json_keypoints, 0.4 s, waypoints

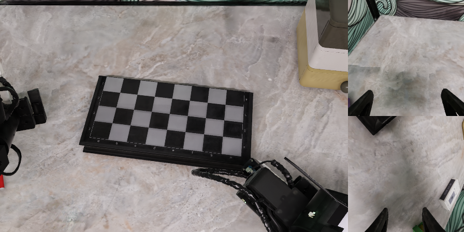R 193 -234 43, 53 -27 -81, 53 -63 56, 46. L 387 337 85, 84 20 -50, 22 -98 -2, 92. Camera -24 -11 731, 50 1 -87, 1 -100 -1
{"right": {"points": [130.1, -201.6, 140.1, 175.9, -213.3, 25.0, 211.0, -254.7, 61.9]}, "left": {"points": [286.4, 312.9, 145.2, 399.6, 281.8, 83.8, 375.2, 391.5, 86.0]}}

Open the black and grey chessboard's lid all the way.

{"right": {"points": [106.4, -116.0, 110.1, 200.5, -132.5, 34.0, 219.6, -144.0, 73.8]}, "left": {"points": [286.4, 313.0, 145.2, 399.7, 281.8, 83.9, 375.3, 391.5, 86.1]}}
